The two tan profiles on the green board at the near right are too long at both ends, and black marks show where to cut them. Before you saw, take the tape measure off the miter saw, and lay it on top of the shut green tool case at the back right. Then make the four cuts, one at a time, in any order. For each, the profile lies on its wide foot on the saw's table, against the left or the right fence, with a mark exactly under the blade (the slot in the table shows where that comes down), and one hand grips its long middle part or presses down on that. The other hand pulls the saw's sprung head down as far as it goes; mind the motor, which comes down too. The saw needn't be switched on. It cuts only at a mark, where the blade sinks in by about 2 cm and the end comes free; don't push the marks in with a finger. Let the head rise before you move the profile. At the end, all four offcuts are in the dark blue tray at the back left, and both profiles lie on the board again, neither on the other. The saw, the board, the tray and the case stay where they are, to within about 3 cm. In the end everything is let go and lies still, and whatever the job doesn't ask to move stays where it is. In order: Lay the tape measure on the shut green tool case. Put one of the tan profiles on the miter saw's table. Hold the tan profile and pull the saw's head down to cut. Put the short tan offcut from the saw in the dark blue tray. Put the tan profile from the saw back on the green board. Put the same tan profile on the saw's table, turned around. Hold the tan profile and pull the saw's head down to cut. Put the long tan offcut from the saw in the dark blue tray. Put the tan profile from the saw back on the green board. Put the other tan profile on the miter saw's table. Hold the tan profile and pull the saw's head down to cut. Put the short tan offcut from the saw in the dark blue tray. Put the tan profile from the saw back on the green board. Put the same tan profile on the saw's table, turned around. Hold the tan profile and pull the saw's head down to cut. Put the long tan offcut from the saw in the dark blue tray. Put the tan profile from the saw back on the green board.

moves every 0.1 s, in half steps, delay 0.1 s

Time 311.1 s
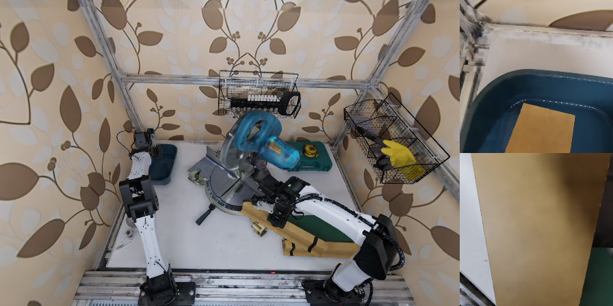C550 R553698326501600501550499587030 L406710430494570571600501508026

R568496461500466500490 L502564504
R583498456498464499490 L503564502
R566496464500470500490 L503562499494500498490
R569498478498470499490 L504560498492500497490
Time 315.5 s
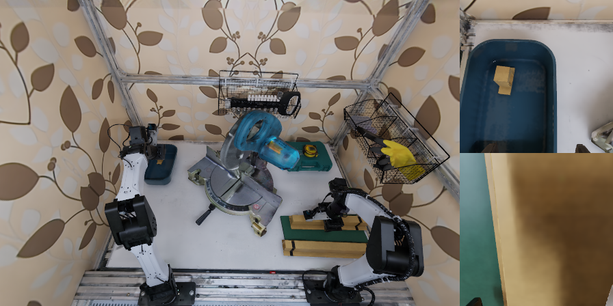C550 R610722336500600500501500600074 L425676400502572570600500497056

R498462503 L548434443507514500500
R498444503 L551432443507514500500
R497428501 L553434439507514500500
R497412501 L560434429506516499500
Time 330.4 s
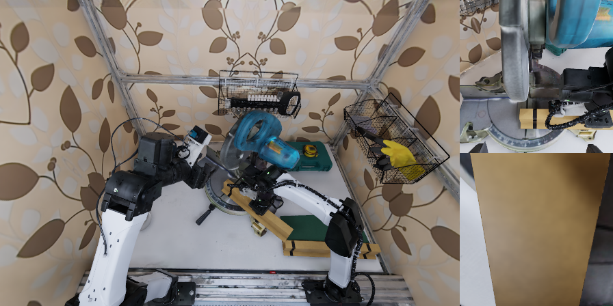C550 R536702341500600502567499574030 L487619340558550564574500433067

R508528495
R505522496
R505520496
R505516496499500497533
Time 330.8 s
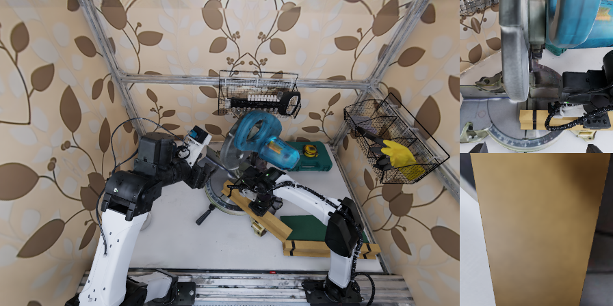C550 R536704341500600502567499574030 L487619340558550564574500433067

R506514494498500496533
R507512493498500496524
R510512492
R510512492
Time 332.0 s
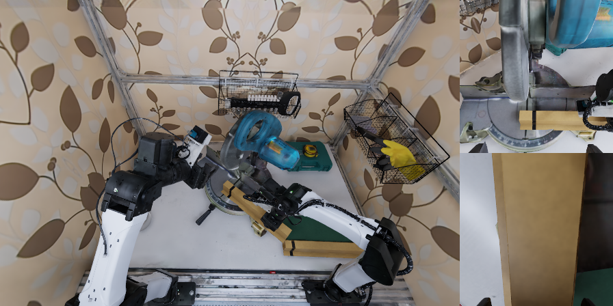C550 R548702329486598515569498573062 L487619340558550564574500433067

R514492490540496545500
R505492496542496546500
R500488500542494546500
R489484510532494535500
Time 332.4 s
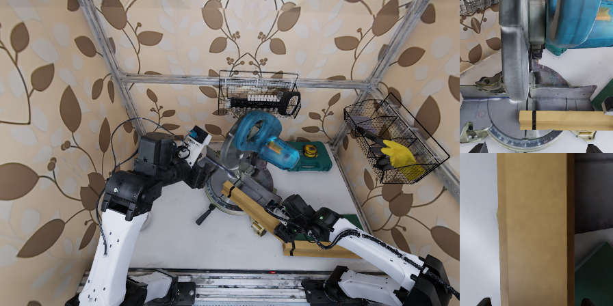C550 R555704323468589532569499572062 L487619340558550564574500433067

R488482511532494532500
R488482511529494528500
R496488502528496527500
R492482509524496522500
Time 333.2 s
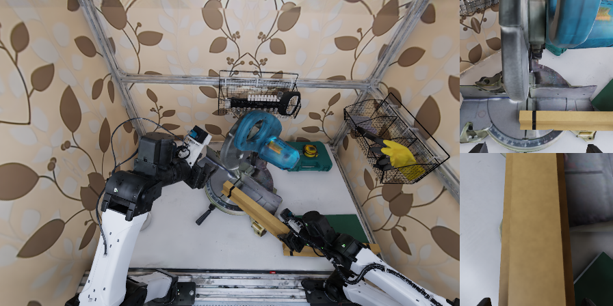C550 R557704321451572548570500572062 L487619340558550564574500433067

R493484503520494520500
R491484506515496514500
R486480510511494509500
R486484510508496505500
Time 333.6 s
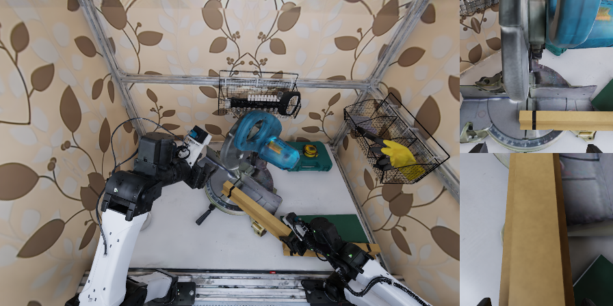C550 R558703321446566552569500572062 L487619340558550564574500433067

R489486510508496505500
R489486510507496504500
R491490506505496503500
R494494506
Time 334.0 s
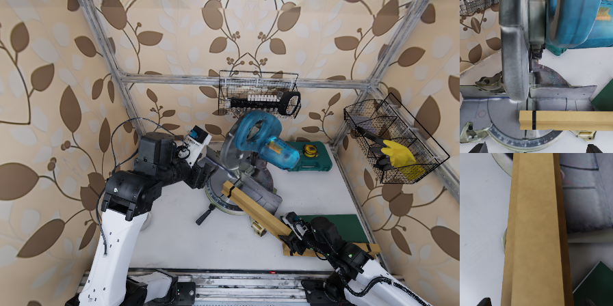C550 R557702321444564553568500573062 L487619340558550564574500433067

R498496503
R499496502
hold
hold
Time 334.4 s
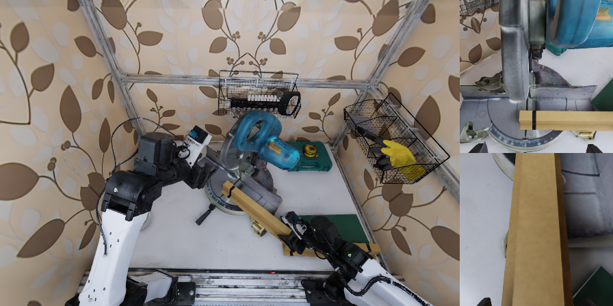C550 R556702322443563553568499573062 L487619340558550564574500433067

hold
R500498500500500500460
R500498500500500500460
R500498500500500500467
R500498500500500500481
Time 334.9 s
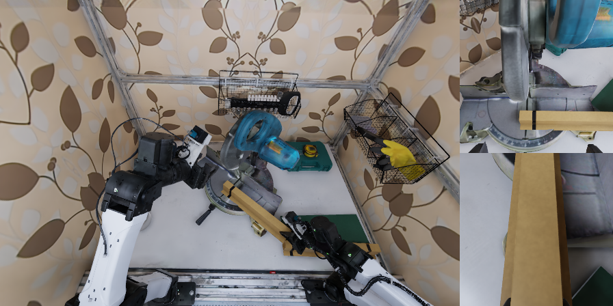C550 R556702322443563553568499573030 L487619340558550564574500433067

R500498500500500500481
R500498500500500500481
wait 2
R499490502502500501490 L512488508506500494500
R501482503503500502490 L525474513511500490500
R504476517504500505490 L541452524521500482500
R505470529506500506490 L553430532530498476500
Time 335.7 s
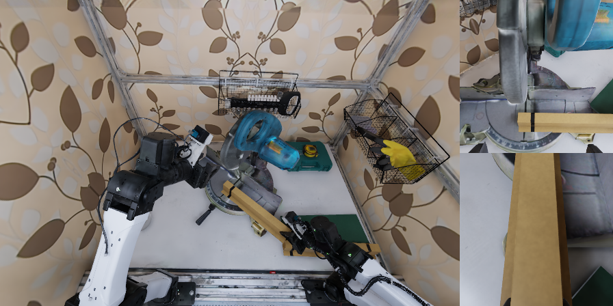C550 R557702322443563553568499573030 L489618341559549564574499433067

R504468534507500507490 L548432533528496475500
R502470544508500505490 L549424539532496473496
R501472553508498505490 L551420542533494471500
R500474555510498506490 L550424541532496473500
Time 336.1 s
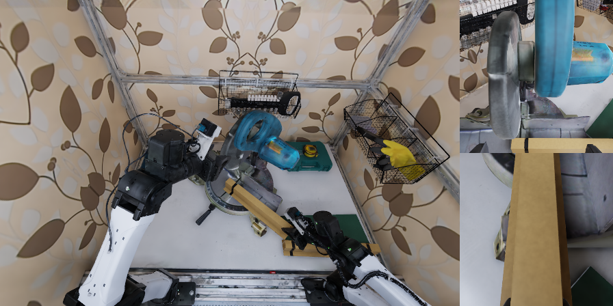C550 R559701327444564552569501573030 L499610345564533569573499432064

R500480548509496504490 L554430549528496475500
R499486535508496503490 L555434555525494476500
R499490528506496502490 L559440557523494479500
R499490521504496500490 L541444540521496482500
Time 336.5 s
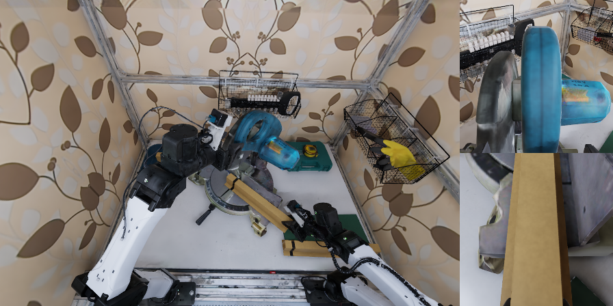C550 R560701332444564552568501573030 L509606353567522571573499432064

R497488515 L528444534519496486500
R498488511 L519446526518496487500
R497488508 L522450526514496490500
R498490506 L523464524510498492500
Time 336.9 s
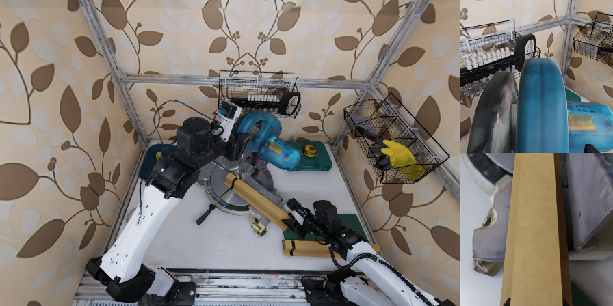C550 R560701334444564552567500574030 L514602359567516573574499433064

R497490505 L520472520509498494500
R497490505 L515474514509498494500
R497490505 L512472510509498494500
R497490505 L512468510509498494500
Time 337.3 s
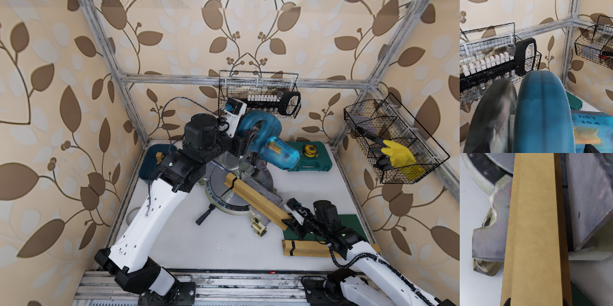C550 R560701334444564552567500574030 L516603362566516573574499433064

R497490505 L512466510509498494500
R498490503 L512470510507500493500
R498490503 L507474507506500494500
R498492503 L505476503506500494500
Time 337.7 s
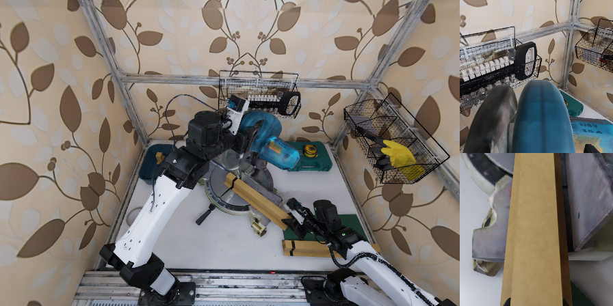C550 R560701334444565551567500574030 L518602364566515573574499433064

R498492503 L503474499508500495500
R498492503 L501474498508500495500
R498492503 L501474498508500495500
R498492503 L501474498508500495500
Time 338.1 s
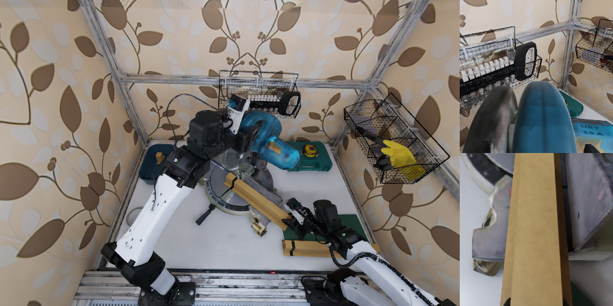C550 R560701334444565551567500574030 L518602364566515573574499433064

R498492503 L501478498505500496500
R498492503 L501486498
R498492503 L503496499
R498492503
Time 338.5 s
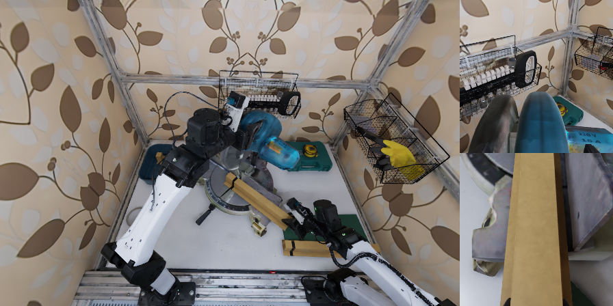C550 R560701334443565551567500574030 L518598364567511574574500433064

R498492503 L502504501
R498494503 L499504502
R498494503 L499504502
R496496502
R498496503
R498496503
R498496503
R499496502
hold
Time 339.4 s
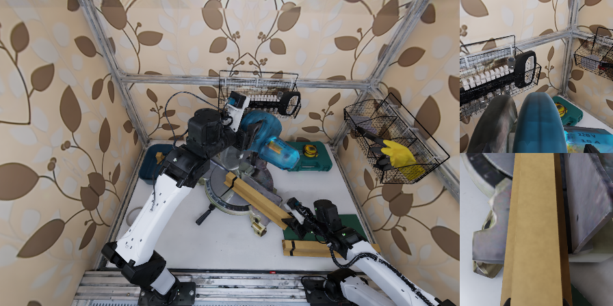C550 R560701334443564552567500574030 L519598364567511574574500433064

hold
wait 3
R500504500 L507504507500500500492
R501508503 L512504515500500500492
R502514504498502499490 L519504522500500500489
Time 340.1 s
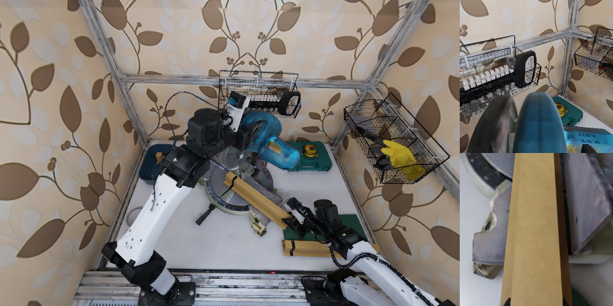C550 R560700334443563552567500574030 L519599364567512574574499433056

R505522503 L524502525501500498493
R506524502495502497490 L516494515503500499482
R506526499493502496490 L509492513504498498482
R505526496493502496490 L503498514503496499482
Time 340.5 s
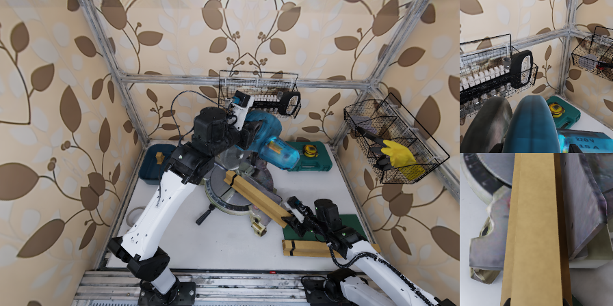C550 R560700336442562553568499574030 L522598366567511573574499432035

R506524494493502496490 L505506515502498501482
R506524494495502497490 L506510513501500503482
R505524496495502497490 L507512514501500503491
R506524494495502497490 L509510513501500503491
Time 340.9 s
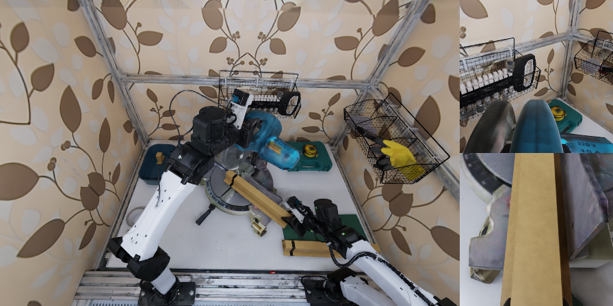C550 R560700336442562553567499574030 L521598366566511574575498433031

R506522494495502497490 L497518501504500500491
R506516494 L484526488509500497490
R506510499 L470542469513502491490
R504506500 L458558454514502490490
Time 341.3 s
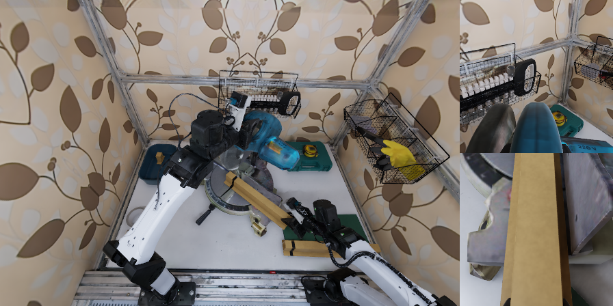C550 R560702335443563552568500574030 L519599364566503575575499434031

R504506500 L452566448514502490490
R503506499 L452570448514502490490
R503506499 L454574449514502490490
R503506499 L454578449515502488490
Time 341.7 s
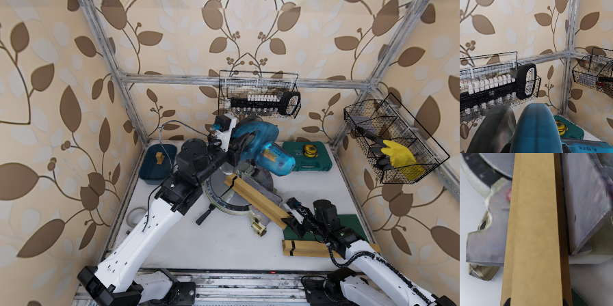C550 R560702335443563553568500574030 L512606356566488574575499433031

R504506498 L455582452515502488490
R504506498 L458584454515502488490
R504506498 L460584455515502488490
R504506498 L462584459512500489490
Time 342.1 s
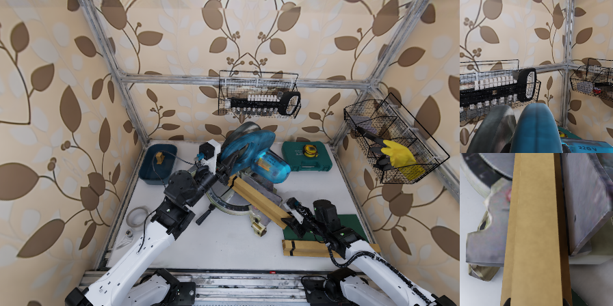C550 R560702335443563553568500574030 L504616348564473572574499433031

R504506498 L464584463512500489490
R504506498 L472572470510500492490
R504504498 L477562476507502493490
R504504498 L481552481506502494490
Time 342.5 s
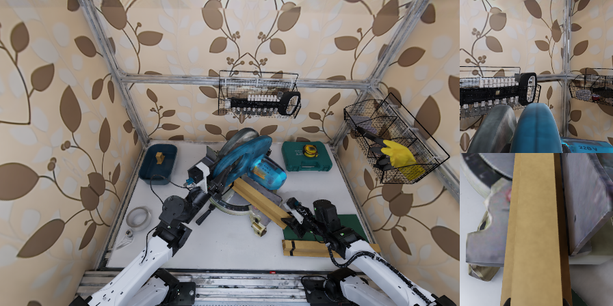C550 R560702335443563553568500574030 L500625343561462569574499433030

R504504498 L482550479506502494490
R504504498 L482546479506502494490
R504504498 L481544478506502494490
R502504497 L482544479506502494490
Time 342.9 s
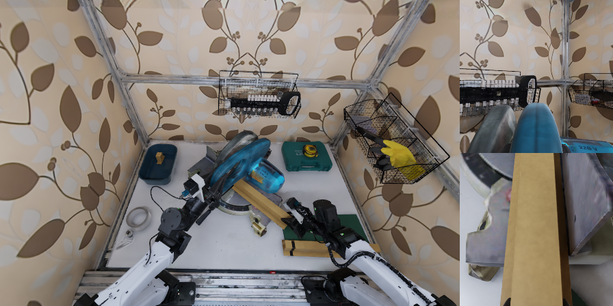C550 R560702335443563553568500574030 L497630340560456567574499433030

R502504497 L482544479507500493490
R502504497 L482546479507500493490
R500504496 L481546478507500493490
R500504496 L481546478507502493490
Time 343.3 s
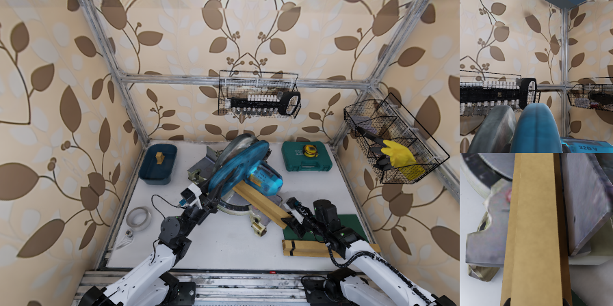C550 R560702335443563553568500574030 L495636338558450564574499433030

R500504496 L481548478508502491490
R502504497 L485536483506502494490
R500504496 L490522486
R500504496 L494512491
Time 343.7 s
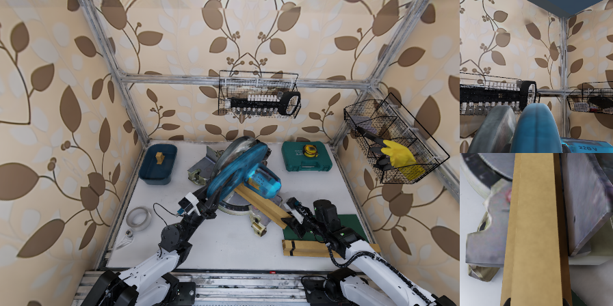C550 R560702335443563553568500574030 L493641336556445562574499433030

R502504497 L496512495
R502506497 L504494505491500506490
R500504496 L511474512485500512490
R500504496 L523454527476500518490
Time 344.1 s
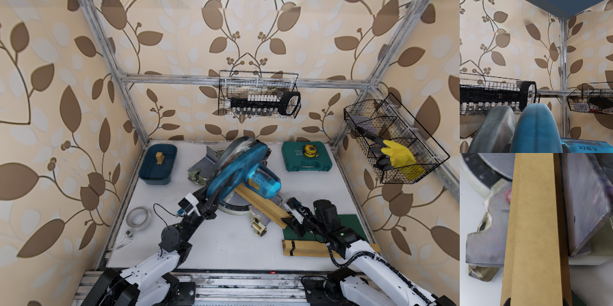C550 R560702335443563553568500574030 L494640336556445562574499433030

R502506497 L532442535472500525490
R501506498 L536438540469500526490
R499506497 L526460531474500522490
R501506498 L523460527478500519490
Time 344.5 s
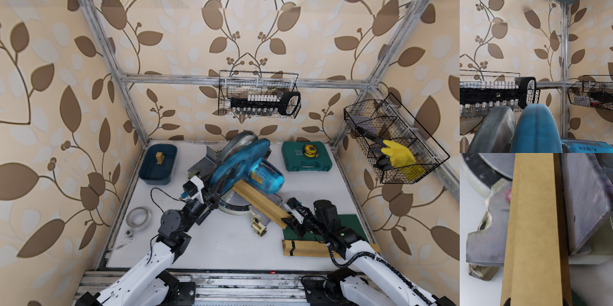C550 R560702335443563553568500574030 L498629341560457567574499433030

R501504498 L527458529477500521490
R501504498 L532448535473500523490
R499504497 L524464525478500519490
R501504498 L524468525479500518490
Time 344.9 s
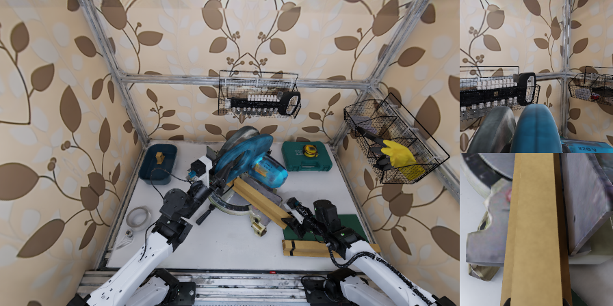C550 R560702335443563553568500574030 L503618347564470571574499433031

R501504498 L528470530478500519490
R501504498 L535460539473500523490
R499504497 L522472526479500518490
R499504497 L524476525479500518490
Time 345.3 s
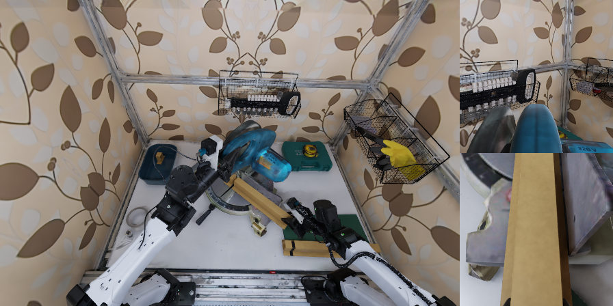C550 R560702335443563553568499574030 L509609353566482573574499433031

L531484534477500521490
L538470544472498525490
L525484528480500520490
L525494528480500520490
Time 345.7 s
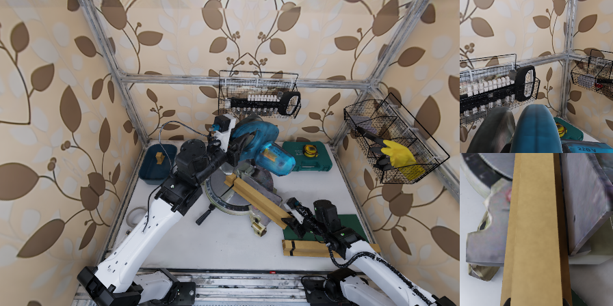C550 R560702335443563553568499574030 L514603359567492574574499433031

L526492531478500519490
L529490533477500521490
L522498526481500519490
L511510512486500515490
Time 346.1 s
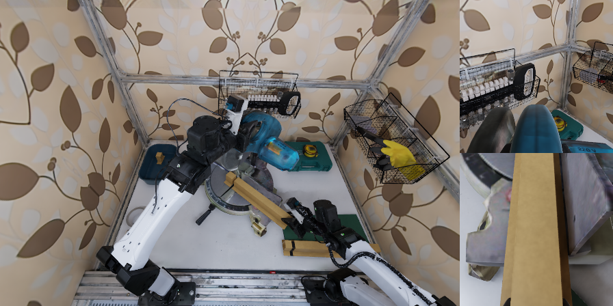C550 R560702335443563553568499574030 L520597365567504574574499433031

L506514506487500513490
L504514505490500508524
L504512505492500505524
L502512501495500504517
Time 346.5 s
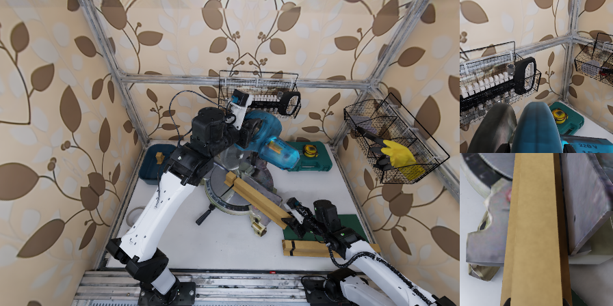C550 R560702335443563553568499574030 L522598366567509573574500432053

L493504496
L493504496
L493506496
R505498496 L472506473
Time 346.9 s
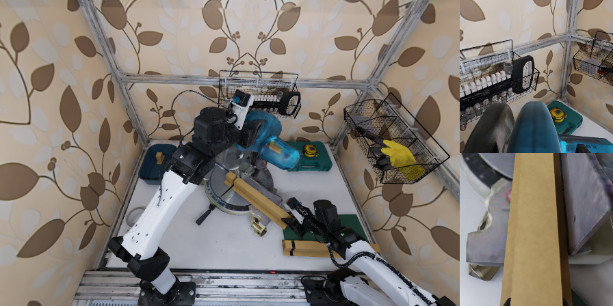C550 R560702335443563553568499574030 L522598366567509573574500432053

R507494493500500500490 L453506451
R505494492 L455504452
R508486488503500502490 L442484439
R510482485504498505490 L432468428506500494500
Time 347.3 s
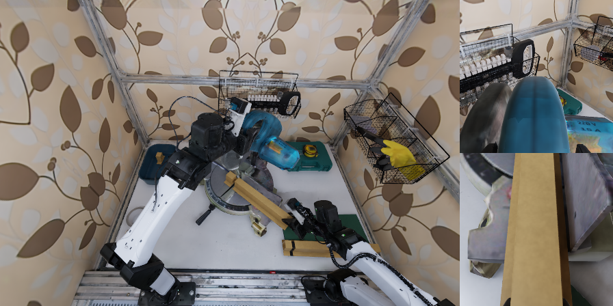C550 R561702334444564553568500573030 L518603362567515573574500433053

R510478485506498506490 L430476424506500494500
R505474484506498506490 L427484422504502498500
R497472482508498505490 L428496423500506500500
R494470484510496506490 L433506433498508503500
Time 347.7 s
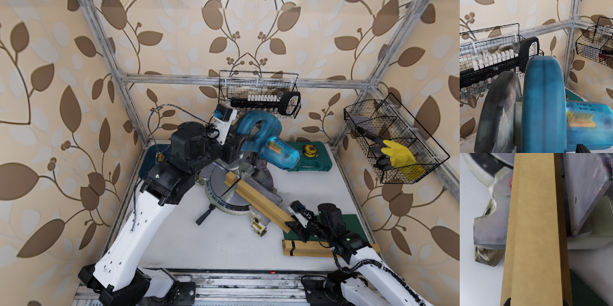C550 R563701330445565552569501572030 L507602353565515575575500434053

R489470484510496506490 L439530444492510509505
R484468485510496506490 L448544452488514511500
R481466485512496508490 L454552456484516514500
R482468491512494508490 L473538461489516510500
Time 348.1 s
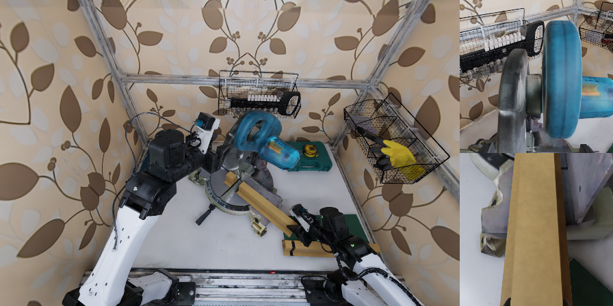C550 R564701326446565553570500571030 L496608349564523573575500434058

R484468499511494509490 L482530462490516508500
R483466508513494509490 L483526463493516507500
R484464511513494509490 L479522465494514506500
R484464511513494509490 L483518468495512504500
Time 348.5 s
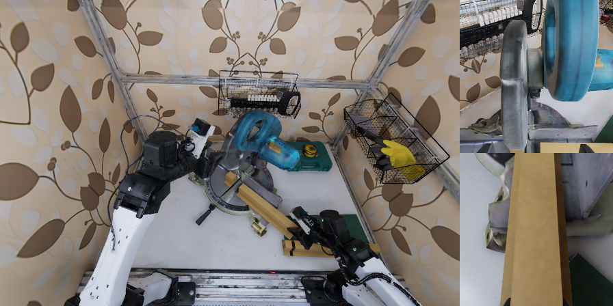C550 R564701325446566553570500571030 L493614348566531569572500431058

R484464511513494509490 L488512466498512503500
R484464511513494509490 L490508467499510502500
R484464511513494509490 L489506469499510502500
R485466512513496509490 L488504471499508502500
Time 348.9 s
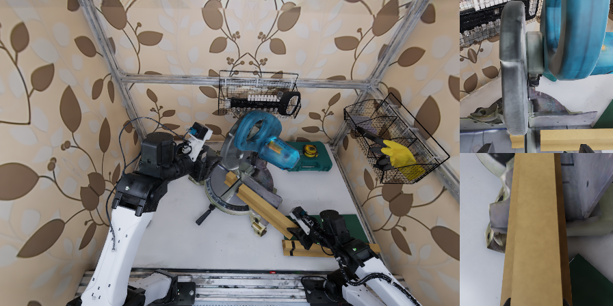C550 R564701325446566552570500572030 L491618347567536565570499429058

R487468513512496508490 L490502472499508502500
R487470513511496509490 L493498474500508500500
R489470514512498508490 L497494475501508498500
R491472513512498508490 L499488476504506498500
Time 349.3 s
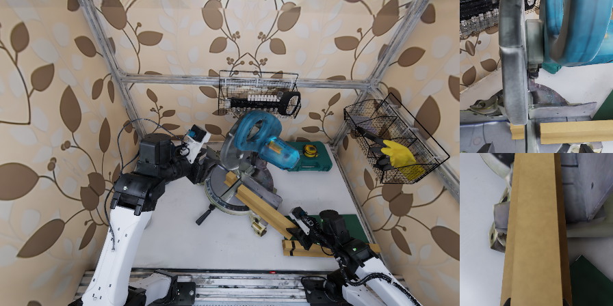C550 R563701324444565552568501573030 L489620346567539563569499428058

R494474513511500505490 L500486478505506496500
R496482509507500504490 L501484479505504496500
R500490507 L500484481505504496500
R501496503 L500486481505504496500
